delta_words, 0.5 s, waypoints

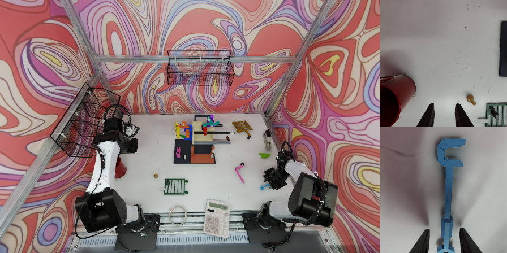R 443 869 308, -2 100 0, 40 1 -92, 33. L -292 690 426, 4 91 41, 100 -5 2, 22. Camera 890, 1 77 64, 100 -1 0

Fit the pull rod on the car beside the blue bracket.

R left 1 down 7 near 3 cw 1 open 1 L right 0 open 1
